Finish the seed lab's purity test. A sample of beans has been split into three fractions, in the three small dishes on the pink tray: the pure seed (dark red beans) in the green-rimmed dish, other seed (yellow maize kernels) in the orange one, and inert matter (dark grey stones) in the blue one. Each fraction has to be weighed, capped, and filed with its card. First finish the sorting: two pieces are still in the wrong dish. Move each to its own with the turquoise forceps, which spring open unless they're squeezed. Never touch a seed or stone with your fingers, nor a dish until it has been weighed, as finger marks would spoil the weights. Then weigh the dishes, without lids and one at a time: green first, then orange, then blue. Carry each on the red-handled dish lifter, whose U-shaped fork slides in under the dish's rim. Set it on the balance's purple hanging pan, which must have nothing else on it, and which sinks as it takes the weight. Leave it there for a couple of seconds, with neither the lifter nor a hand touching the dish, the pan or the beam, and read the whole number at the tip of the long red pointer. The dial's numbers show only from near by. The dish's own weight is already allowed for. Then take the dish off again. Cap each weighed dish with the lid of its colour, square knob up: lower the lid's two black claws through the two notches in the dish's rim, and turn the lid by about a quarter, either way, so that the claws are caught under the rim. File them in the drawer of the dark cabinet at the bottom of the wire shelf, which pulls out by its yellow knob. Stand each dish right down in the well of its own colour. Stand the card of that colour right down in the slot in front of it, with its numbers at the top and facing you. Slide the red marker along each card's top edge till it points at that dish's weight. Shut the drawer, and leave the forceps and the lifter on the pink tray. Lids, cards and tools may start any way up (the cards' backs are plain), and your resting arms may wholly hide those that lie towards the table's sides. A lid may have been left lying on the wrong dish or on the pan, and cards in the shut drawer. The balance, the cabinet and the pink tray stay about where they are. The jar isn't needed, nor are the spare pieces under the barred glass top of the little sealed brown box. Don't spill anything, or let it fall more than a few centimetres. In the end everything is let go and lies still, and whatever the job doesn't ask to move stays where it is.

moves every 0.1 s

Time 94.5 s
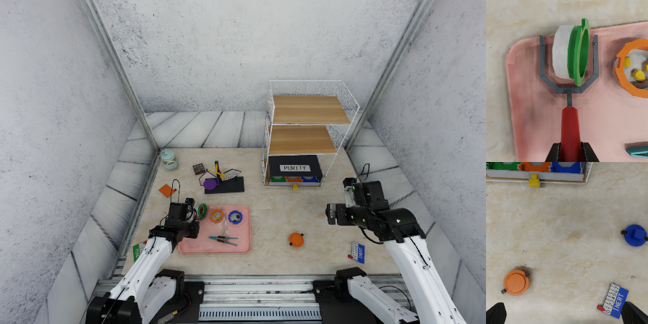C549 R583667340501584555600499500093 L444710346509585552599499485014

L498500490
L498497490
L498493490496500501490
L498489492496500501490
L499486493497500501490
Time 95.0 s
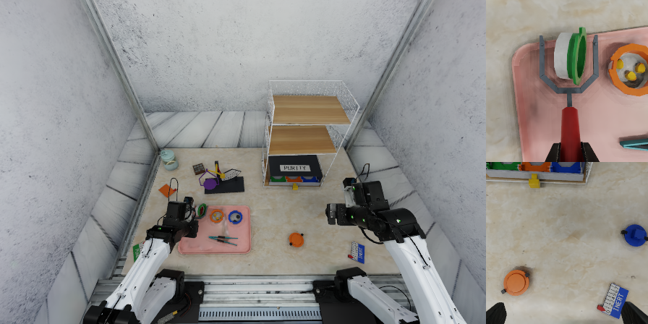C549 R583667340501584555600499500093 L444705346509584553599499485014

L498487493497500501490
L497489492496500501490
L494492495496502501490
L491495497496504501490
L490498499496506501490
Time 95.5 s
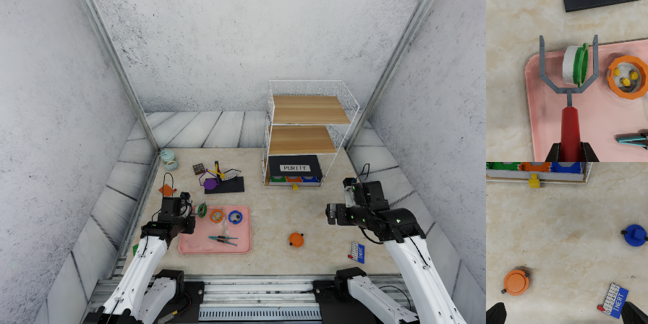C549 R583667340501584555600499500093 L442699347509584554599498486014

L492498500496509502490
L497500498497508501490
L500501496497507501490
L502504494497505501490
L502504494497504501490
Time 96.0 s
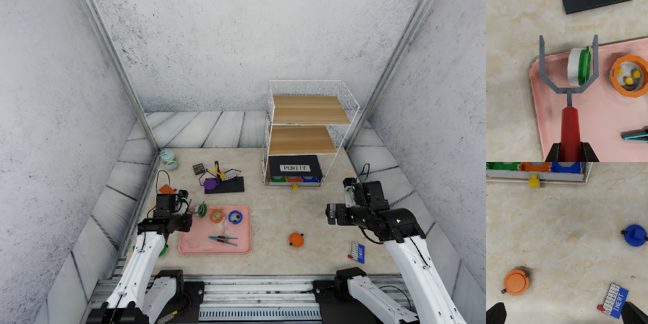C549 R583667340501584555600499500093 L440698348512585552598498481014

L501504495497503501490
L501504495497502501490
L500503496
L500502497
hold
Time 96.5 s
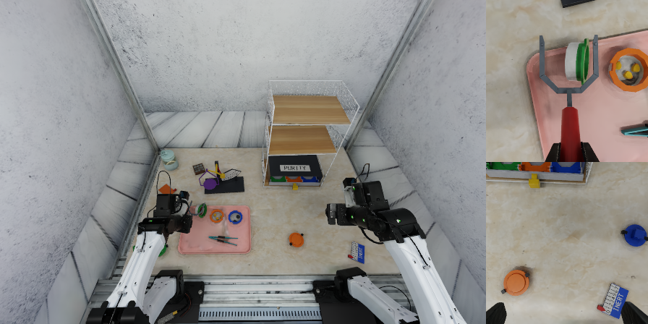C549 R583667340501584555600499500093 L440699347512586550598498479014

hold
hold
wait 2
L498500501499500501490
L497500502
L496500502497501501490
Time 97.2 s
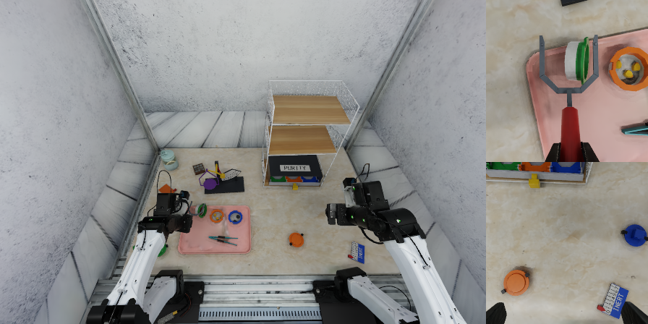C549 R583667340501584555600499500093 L440699347512587549598498478014

L495501501497501502490
L494501501
L494501500
L494501500
L495500501
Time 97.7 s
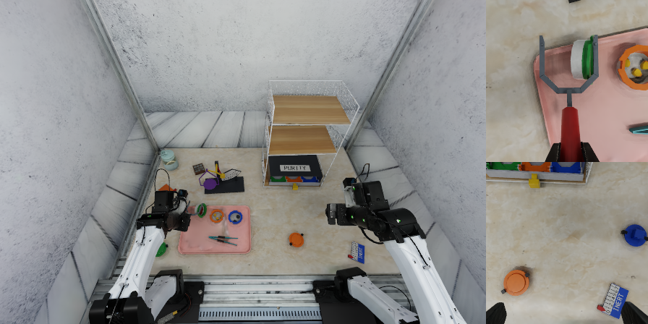C549 R583667340501584555600499500093 L438699348511588547598500478014

L495500501
L495500501
L495500501
L496501501
L497501502
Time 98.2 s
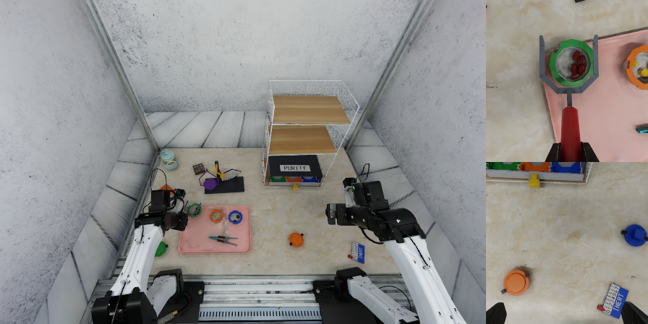C549 R583667340501584555600499500093 L435699348510588546598500479014

L497500502
L496499503
L495499503
L496500502
L496500502
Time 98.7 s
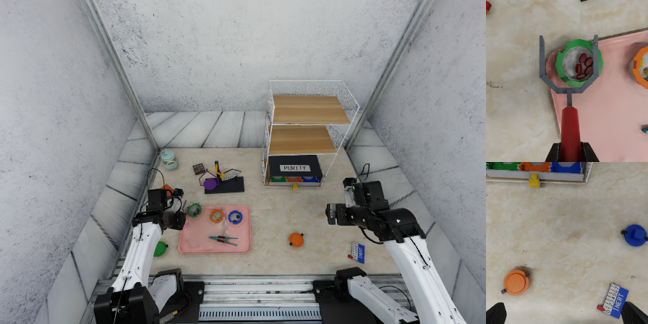C549 R583667340501584555600499500093 L433699349510588546598500479014

L498499502
L499499502
hold
hold
hold
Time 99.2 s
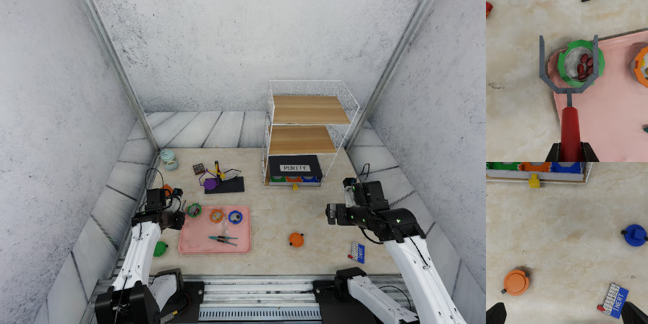C549 R583667340501584555600499500093 L432699349511588546598500478014

L505501491500497499490
L508501481500494499490
L511503471500492499490
L511509463498490499490
L509515460495488499490
L507516461494487500490
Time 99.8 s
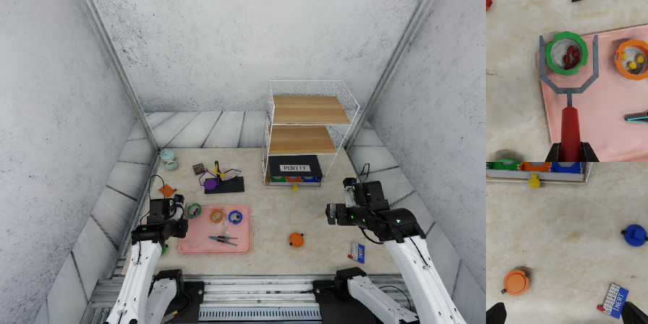C549 R583667340501584555600499500093 L438696340510585552599499483014

L502515471494489500490
L498521477494489501490
L496525482494490501490
L496526484494492501490
L496522489496494501490
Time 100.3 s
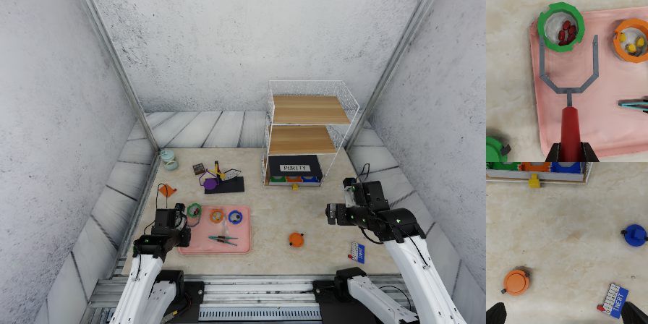C549 R583667340501584555600499500093 L440700334507586550599498490014

L495519494498495502490
L496520496498496502490
L496518498499497502490
L496514499500497502490
L496513500501497502490
